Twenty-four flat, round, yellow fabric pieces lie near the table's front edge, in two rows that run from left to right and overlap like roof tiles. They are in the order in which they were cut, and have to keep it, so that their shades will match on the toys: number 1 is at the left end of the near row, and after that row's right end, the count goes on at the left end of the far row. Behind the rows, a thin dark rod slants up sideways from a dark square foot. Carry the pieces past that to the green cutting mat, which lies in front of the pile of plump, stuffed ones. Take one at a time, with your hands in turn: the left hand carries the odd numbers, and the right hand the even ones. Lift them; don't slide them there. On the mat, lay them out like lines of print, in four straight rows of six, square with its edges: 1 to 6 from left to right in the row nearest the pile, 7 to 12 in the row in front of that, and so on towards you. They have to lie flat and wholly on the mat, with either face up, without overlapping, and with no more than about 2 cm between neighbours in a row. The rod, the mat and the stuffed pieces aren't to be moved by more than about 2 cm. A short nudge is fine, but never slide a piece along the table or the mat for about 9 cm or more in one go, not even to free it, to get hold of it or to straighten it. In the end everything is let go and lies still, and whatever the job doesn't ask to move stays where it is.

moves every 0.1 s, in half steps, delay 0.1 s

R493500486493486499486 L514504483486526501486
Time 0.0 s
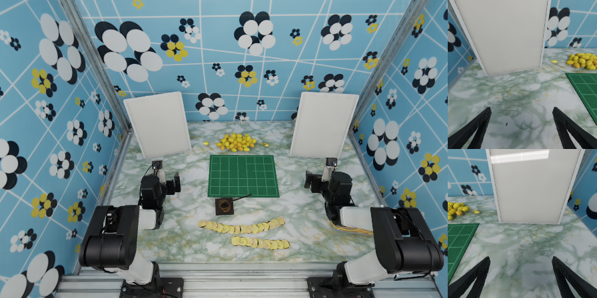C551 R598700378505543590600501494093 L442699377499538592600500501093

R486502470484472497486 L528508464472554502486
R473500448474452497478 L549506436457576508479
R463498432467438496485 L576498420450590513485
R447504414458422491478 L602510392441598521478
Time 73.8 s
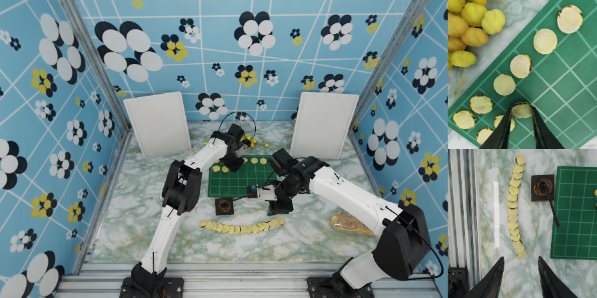C551 R539689335467594498498501600051 L513716395521596519570499429031

L504488508504498498504
L504488508
R479508490 L504488508504500498514
R460514482500504497500 L504488508504500498511
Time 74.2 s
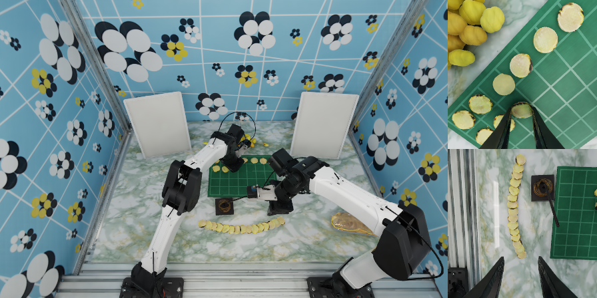C551 R539689335467594498498501600051 L513716395521596519570499429034

R431526476500510497500 L504484508504500498507
R413534476501516496500 L503482505
R396542483501522496500 L503470505505500497500
R386546493503526497500 L502458504505500494500
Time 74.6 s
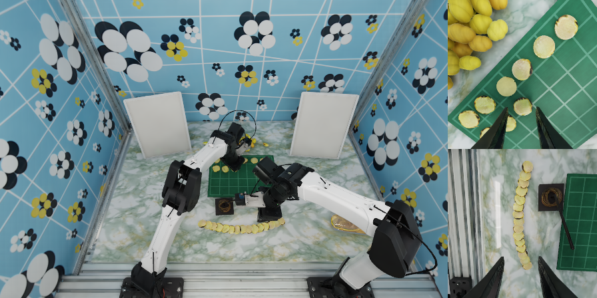C551 R527694329471596497499503600051 L514713396522595521570500429042

R371544504504528498500 L475446495505510494500
R366544510506530500500 L451434490505522494500
R361544516506530500500 L408430469502534494510
R364544519506528500500 L370440461500540497510
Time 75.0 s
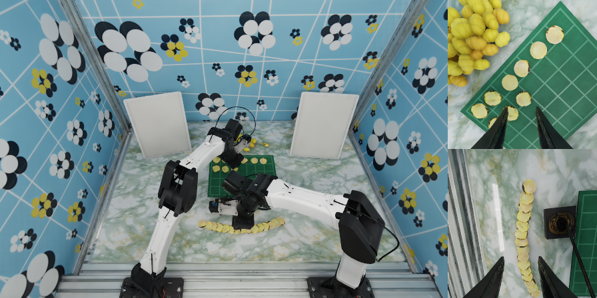C551 R503704328475597500509503600051 L506703395527594523564500423049

R369542525505524497500 L346462438496540502505
R377540527502522494500 L343478422493542505500
R403544525500518487500 L348496401489546507500
R429550519498514477500 L354506390488548508500
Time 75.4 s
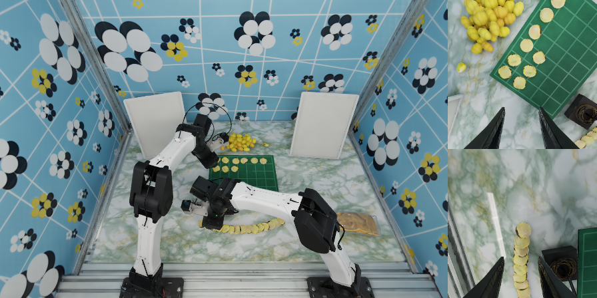C551 R483709332475597504516501599051 L482697387527594519554501416051

R476554503495510475500 L357516382488548511500
R508554494495508475500 L359520376488548511500
R531544485495506478500 L375522379488546511500
R525532489497504485500 L385522382489544509500
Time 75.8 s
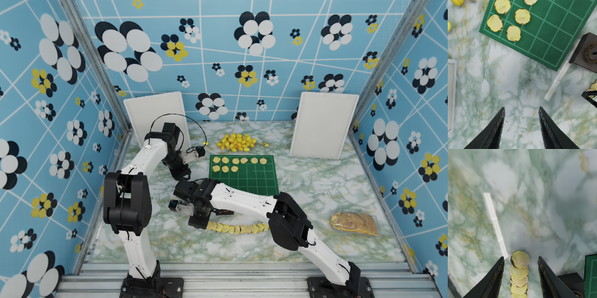C551 R479716333484599502520501598051 L457698372523597512540502408051

R514526493501502490500 L412522397489538509500
R511526493499500492500 L431522408488534508500
R509526492499500492500 L462518437490524505500
R509524492499500492500 L483518455490518502500
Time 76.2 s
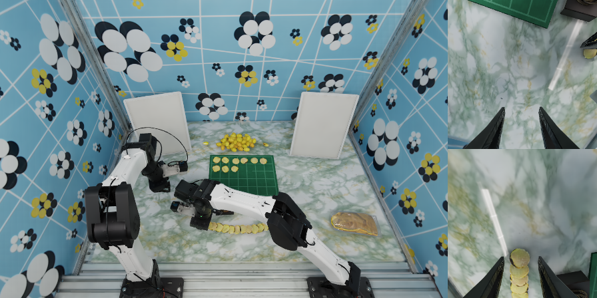C551 R479717333486599503521500598051 L444699361520598509527503404051

R509520492498500493500 L497516466490512499500
R508516494 L499514470488508498500
R506514492 L500514472488504498500
R506514492 L500514472488502498500
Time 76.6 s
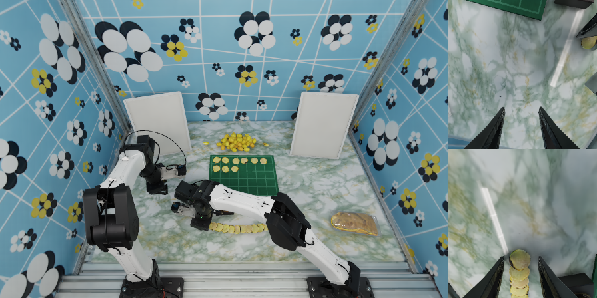C551 R480719333487599502521501598051 L444699360519598507522503403051

R505512494 L499512473488500498500
R505510497 L500508482491500498500
R505508497 L501504490
R505508497 L502502494
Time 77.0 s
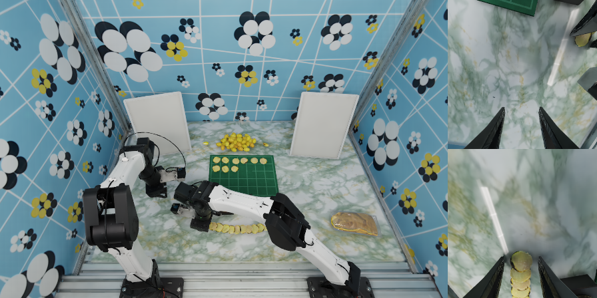C551 R480719332487599502521500598051 L444700357520598504522499402051

R506508500 L503502497
R504508498
R504508498
R504508498
R504508498
R503504500500500500472 L483492496502498491500
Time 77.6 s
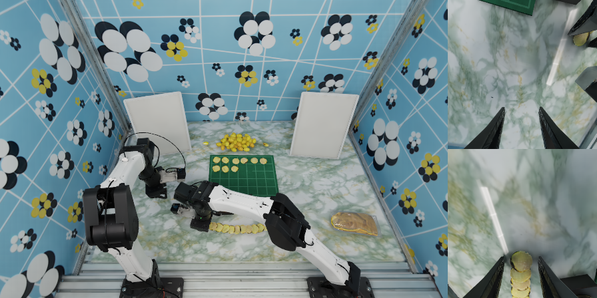C551 R480719332487599502521500598051 L444701357520598503522499402051

R502502501500500500472 L464482490503496484500
R500498500500500500485 L451470477507496477500
R500494500500500500493 L452460467509500471500
R496476502500500506493 L469450453511508468500
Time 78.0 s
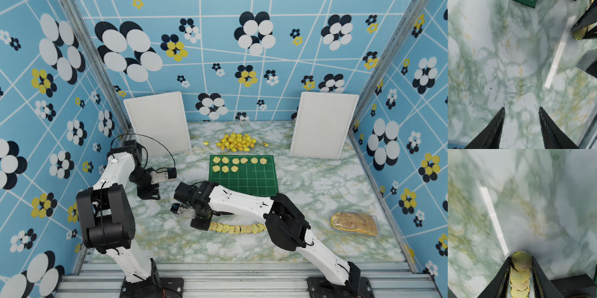C551 R480719333487599503521500598031 L435698354527596506528498404051

R490456505502500510493 L484446442510514467500
R498432527502510513490 L514454434509524468500
R506408552503520515490 L537460429506530471500
R525394592504528519490 L574476431503538481500
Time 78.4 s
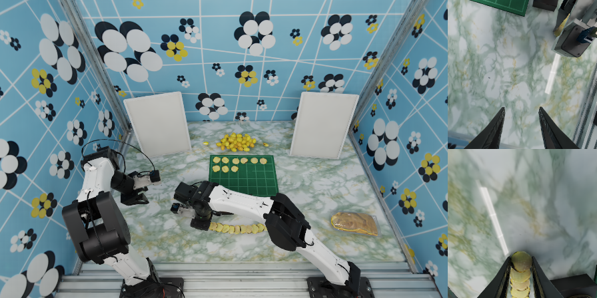C551 R481718334489599502525501597031 L432692344541591507521499402051

R535382632509534526490 L598486436501544490500
R553388654512532529490 L633510448499546504500
R558388661515528531490 L654528460500544516500
R564398656517518533490 L660552475502534528500
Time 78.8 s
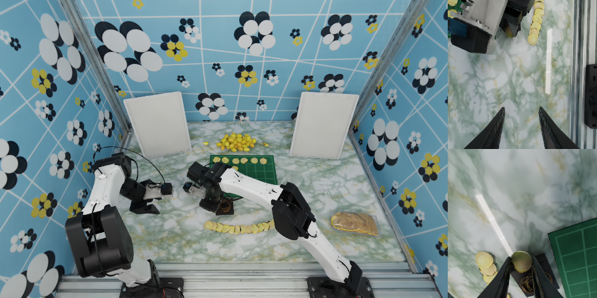C551 R492714354486599505542501591031 L451693335542591495494497400051

R571410652518508531490 L651566494508522541500
R576426648518502531490 L637578511513506547500
R580442644520498530490 L628584522518496550500
R579454630521494528490 L597586527518486547500
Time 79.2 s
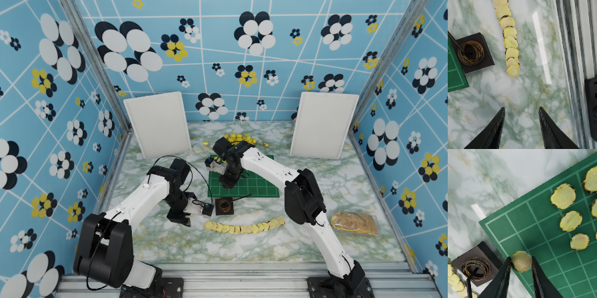C551 R509712377480598508551503586031 L478703328522597489472495404051

R574468617521492525490 L573582528521482544500
R558482593519490521490 L538550532520480530500
R542490580519490518490 L516522537518480515500
R517504551514488512490 L507502538516484506500
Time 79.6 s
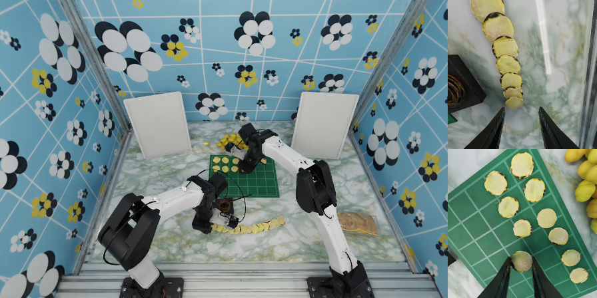C551 R525713392474596513553503585031 L487713328504600493475494403051

R495512527509488508490 L507498532513488503500
R484510513508490506490 L503514521510492503500
R484502510508492506490 L498528514510494506500
R483490514509492508490 L498536506508496506500
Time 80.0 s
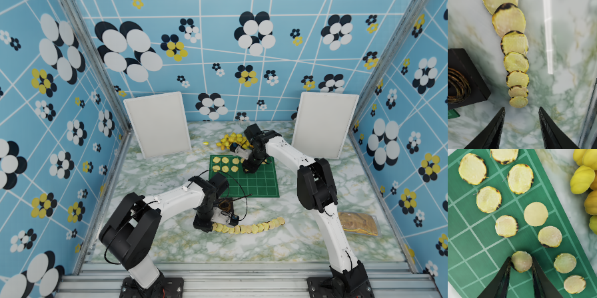C551 R527718393474596512551503586031 L486715330502600497479498402051

R481484516510494506490 L491540498505496510500
R481484516509494508490 L496528499504498508500
R481484516509494508490 L500518503
R481484516509494508490 L502512504
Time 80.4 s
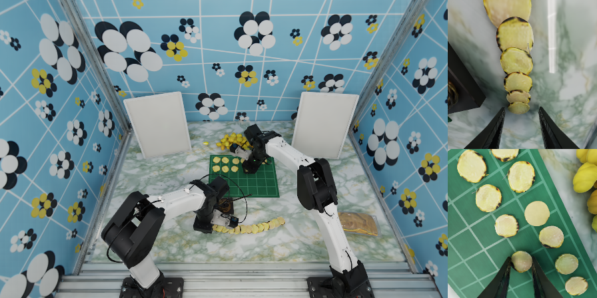C551 R527718393474596512551503586031 L485718329500600498480498402051

R481484516509494508490 L502510501
R481484516509494508490 L500510500
R484484513508496506490 L500510497
R491486508505498504490 L498510499
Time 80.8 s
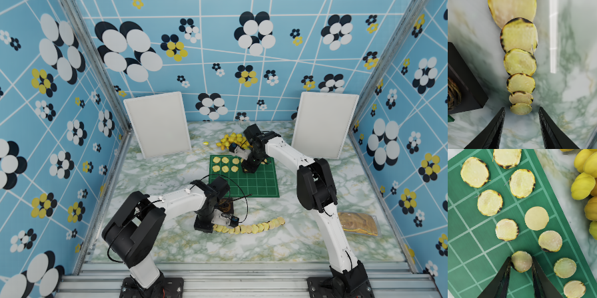C551 R525718394472595514549502587031 L486718330499600499480499402051

R498486506 L498506499
R500488506
R502490504
R504494501
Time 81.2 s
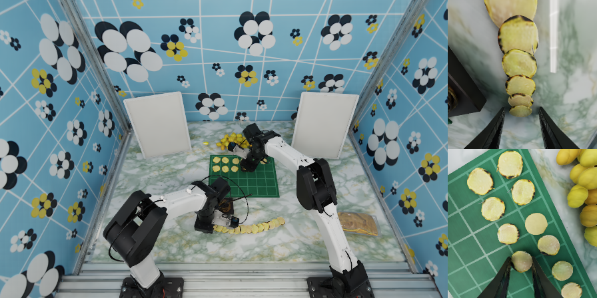C551 R524716395470594515548501588031 L486719330499600499480499402051

R504498498
R505498497
R505500497
R505500497
R504500498
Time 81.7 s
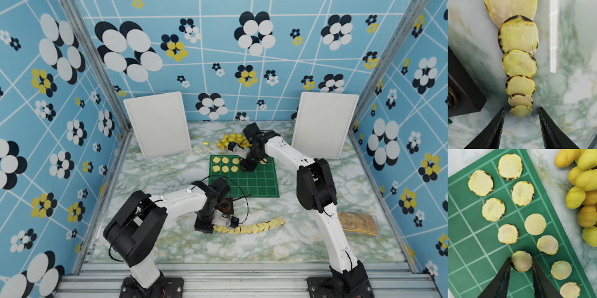C551 R524716395470594515548501588031 L486719330499600499480499402051

hold
hold
hold
hold
R500498500500500500514 L502500501498500499473
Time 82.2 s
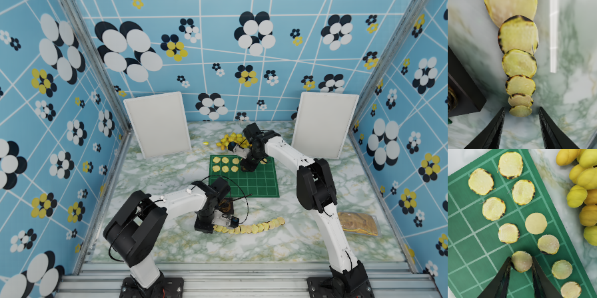C551 R524716395471594515548501588031 L486719330499600499480499402051

R500498500500500500511 L503496505498500499473
R500492500502500501507 L503494505498500499485
R499486502 L506490505500500497494
R498470506503500505500 L512472510498502493494
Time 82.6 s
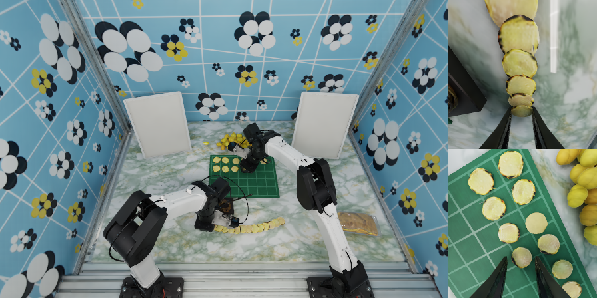C551 R524716395471595514548501588041 L486719330498600500480499402031

R496452507505500507500 L517454517498502490494
R516438500508504509500 L520424541497490479504
R538428493509510511500 L523400559495480469500
R576426475510516513510 L530382591495466459500
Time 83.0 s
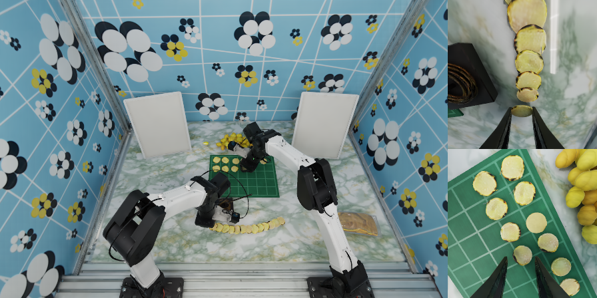C551 R528713392470595514550503587043 L487710338506600500488501401031

R599422473514520514510 L541376610495458454500
R612430466517522517506 L565396625496450449500
R612438464521522518500 L583422631496442449500
R603450456521516518500 L609458628497436453500
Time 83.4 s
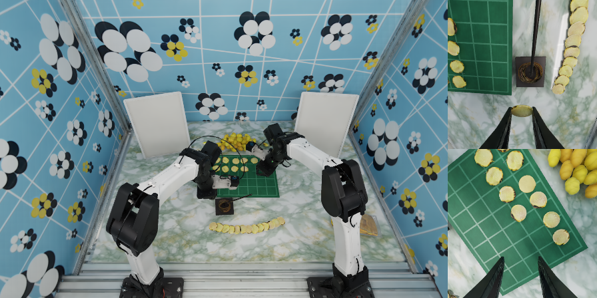C551 R546706384469593518559504581051 L493697358524597506512503401031

R594456451521512515500 L625480631501432456500
R568460450519506511500 L643496634507432461500
R548464446516500509500 L655502639513436466500
R515472445513492506500 L659508631516440469500
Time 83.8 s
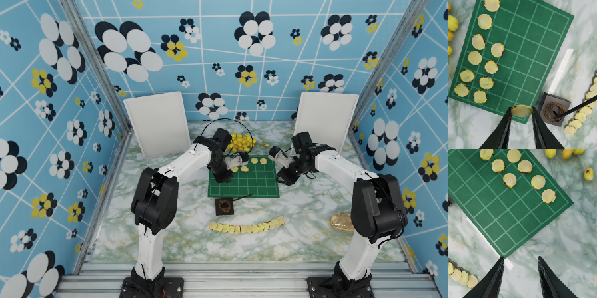C551 R562702373467591525566503575051 L511702376533594513543498410031

R493480440510486503500 L651514628519440474500
R471488439506480500500 L619518603518446479500
R454494437504474498500 L595516588517450483500
R444496439501474496500 L555508559512464489500
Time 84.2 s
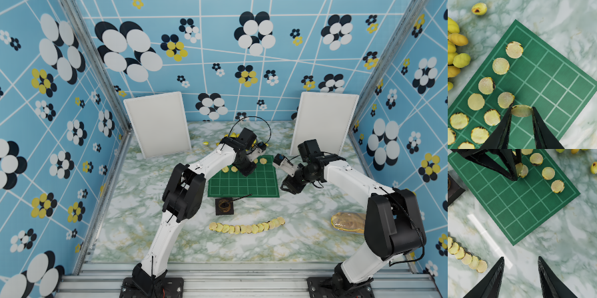C551 R559701363465591524560502580051 L531713389533591525563499422031

R445502438498474493500 L528498544509476492500
R453502447499480492500 L513488532508486494500
R461504454498484490500 L511484525509494492500
R480502470501490493500 L511480525511496493500
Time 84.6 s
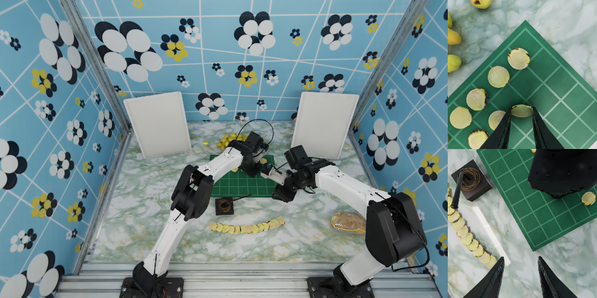C551 R549702355464592517548502588051 L533717392531591528570498428031

R496498483501496496500 L512482523511498493500
R505496494 L512482520508498494500
R507496495 L510484519508500494500
R505496497 L509484518507500495500
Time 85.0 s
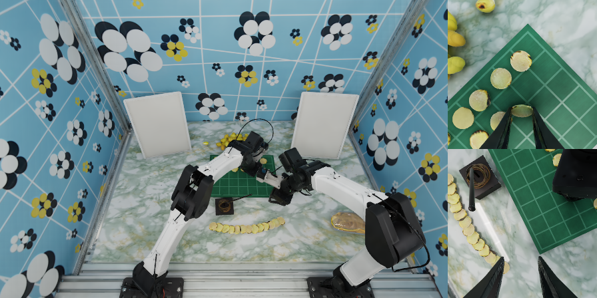C551 R548702353465592516546502589051 L533716392531591529570499429031

R505496497 L510482519508500494500
R505496497 L510482516507500495500
R504496498 L511482515507500495500
L508484512505500497500
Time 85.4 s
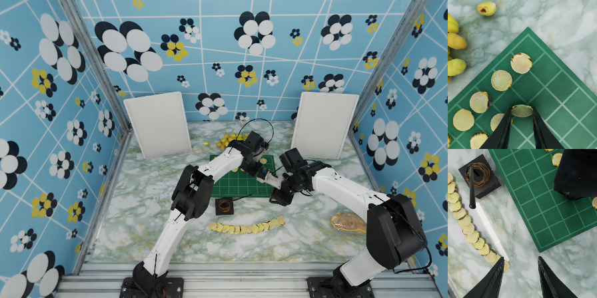C551 R548702353466592517546501589051 L534716393532590530570499429031

L505490507
L500496503
hold
hold
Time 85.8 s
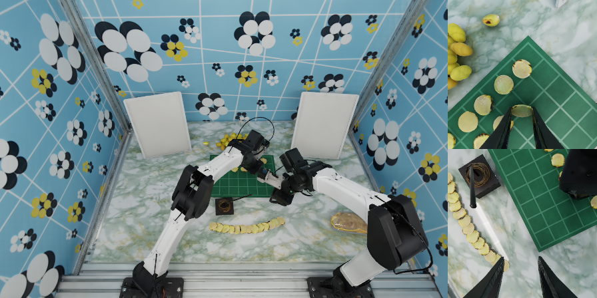C551 R548702353466593517546501589051 L535714394533589532570499429031

R488498477500500497500 L498500499500500500514
R478496455497498495500 L498500499500500500511
R460494427496496492500 L500494500500500500507
R447492414495496490500 L500488500501500498500
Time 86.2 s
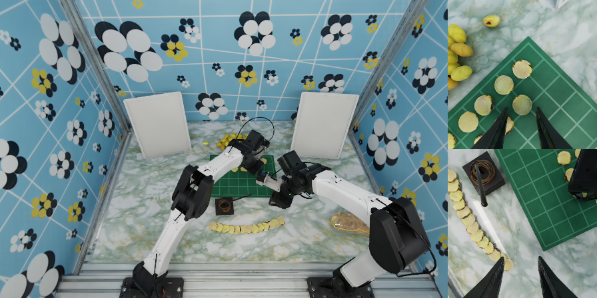C551 R544701345468593515543500590051 L535714395533589532570500429042

R440496410493496486500 L502472501503500497500
R433500415492498485500 L503454503505500494500
R422508431491498482500 L479440498504514495500
R410508448494496482500 L455424491503526497500
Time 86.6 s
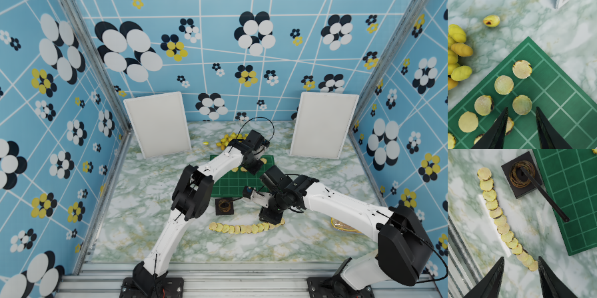C551 R534701331473596510537501593051 L535714395533589532570500429042

R391514474494496482500 L409414478500542500510
R385522484496494481500 L371408464497554503510
R379530497496492481500 L343422444495562506505
R380534503496490481500 L335440426494568508500
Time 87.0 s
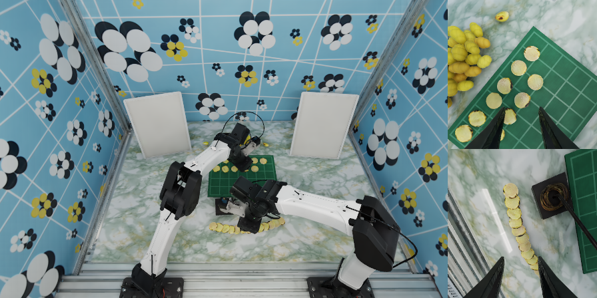C551 R514703326480598506530500595051 L517705394536590525557500418051

R386540511494490479500 L336468403491568511500
R393544515495488478500 L342482393491566511500
R415554514495488475500 L348492382492564512500
R436562511493488471500 L352496381492560512500
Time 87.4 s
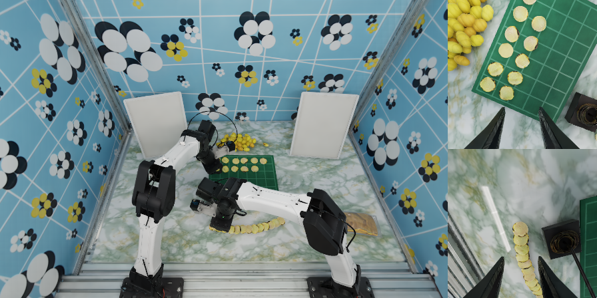C551 R493708330486599504525500597051 L488704383533594512536499407051

R476566501493492471500 L365496381495554512500
R506566492492494472500 L375498384497548510500
R526556485494496476500 L403496395497540510500
R519546490496496483500 L426492408498534512500
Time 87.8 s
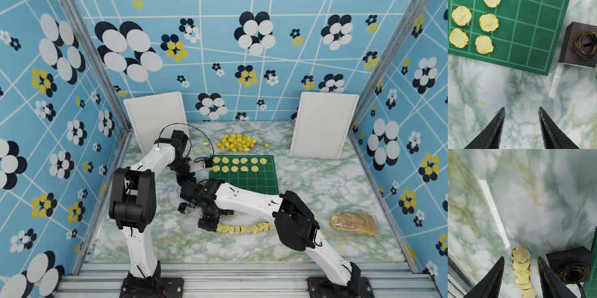C551 R489715330496600501523500597051 L466707368528596504518498402051

R509536492498496487500 L460488435499526507500
R508534494498496490500 L483486455497518503500
R506534492498496490500 L496486468497512500500
R506532492498496490500 L499488470496508499500
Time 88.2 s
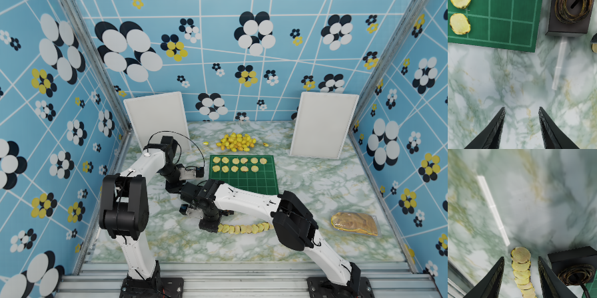C551 R490716330497600501523500597051 L461706364525597503509501400051

R506532492496496492500 L502488470494506498500
R506530492496496492500 L502486470494506498500
R505526494496496492500 L502488473494504498500
R504516495500498494500 L501490480
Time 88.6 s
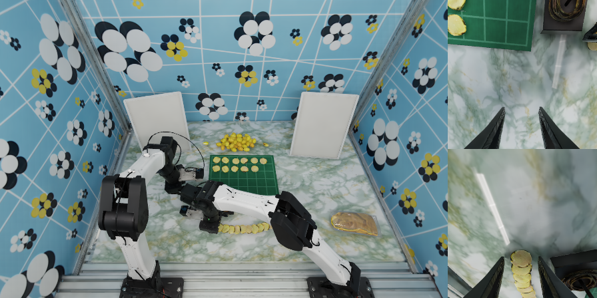C551 R491719330500600500522500598051 L460705362525597501507500400051

R501506498 L502496488
R501506498 L502500494
R501506498
R501504498
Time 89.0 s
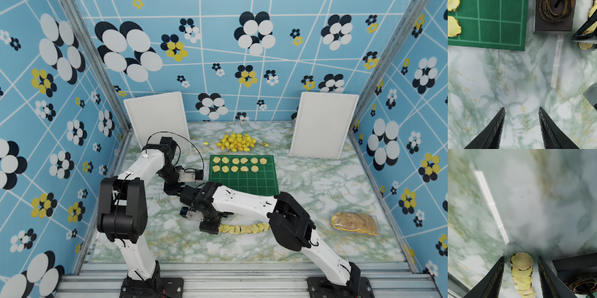C551 R491719330501600500522499598051 L460705360525597500506498400051

R501504498
R501504498
R501504498
R501504498
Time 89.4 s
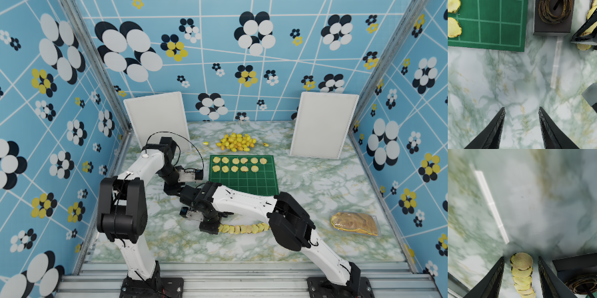C551 R491719330501600500522500598051 L461704360526597500506498400051

R501504498
R501504498
R500502500498500499473 L493504505500494500500
R499500502498500499473 L485506508500490500500
R499496502499500502485 L477510512501484498500
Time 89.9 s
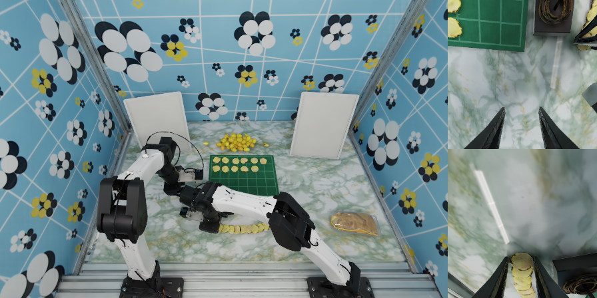C551 R490719330501600500521499598031 L460705360526597500507498400051

R500494503500500503493 L471512515501480498500
R496476505501500508493 L470514517501476498500
R492456506502500513493 L469514518503474497500
R499422520503500518490 L474514515503474497500
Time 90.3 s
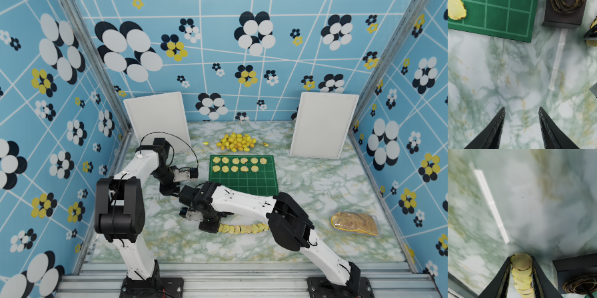C551 R490719330502600500521499598031 L454706362526596503519498402051

R504388532504498527490 L478514513501476498500
R525346558507500535490 L488510508501480498500
R541308585511504543490 L497506503503484500500
R569312613514512543490 L513502490502492501500
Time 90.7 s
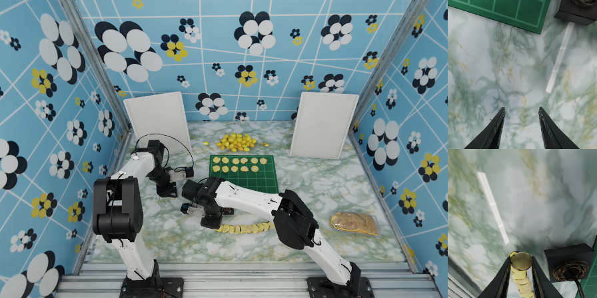C551 R495705338492600501523500597031 L452709361527596504527496404051

R587336626512518539490 L530494480503498503500
R599386634510522532490 L556486468506508505500
R602422636508522525490 L579486456506518508500
R601456638507520519490 L600486443504524514500
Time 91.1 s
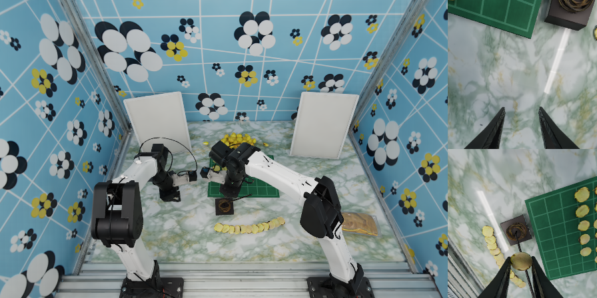C551 R510694358484599505536501593031 L459708355527596502522496402051

R598472638510518516490 L611488437503524518500
R596504634508512512490 L617492429503524521500
R599536628506510508490 L619496425503520524500
R595554617506506505490 L607508426502516525500
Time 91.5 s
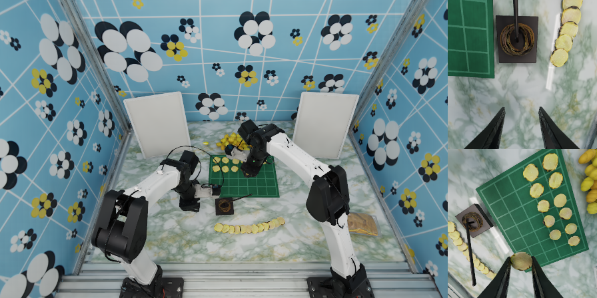C551 R530698378483598506547503588031 L481706342520598498501498400051

R589554612508504506490 L596516429504512527500
R568542594510500506490 L571534444505508525500
R551534579513498506490 L553554456506504526500
R524518552513496506490 L525548482506498521500
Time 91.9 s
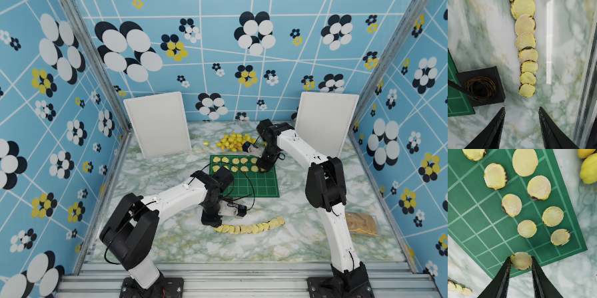C551 R546714391487599502552505585031 L497709329510599495487496401051

R506506534513496503490 L506532502506492515500
R493494523513496503490 L499514517508492509500
R495492519512498502490 L497508519508492506500
R496490515510498503490 L494524513508494509500
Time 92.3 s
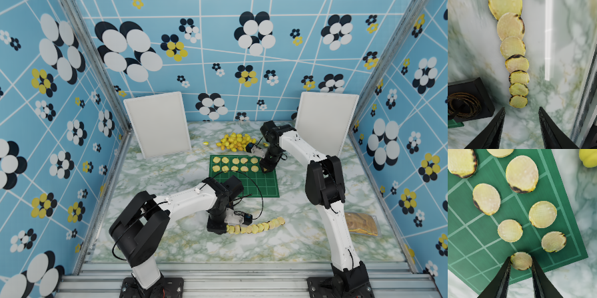C551 R547718393487599504551503586031 L498712327505600495488496401051

R497488513509498505490 L492538509508496512500
R498484514509500505490 L490544502507496514500
R498484514509500505490 L490540499505498512500
R498482514509500505490 L496524502505498510500
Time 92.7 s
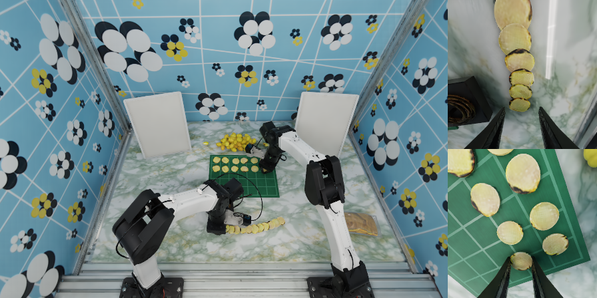C551 R547718393487599504551503586031 L496717327500600497490497401051

R498484514509500505490 L500514506506498505500
R498484514509500505490 L500510506505498504500
R498484514509500505490 L500508503
R498484514509500505490 L499508502
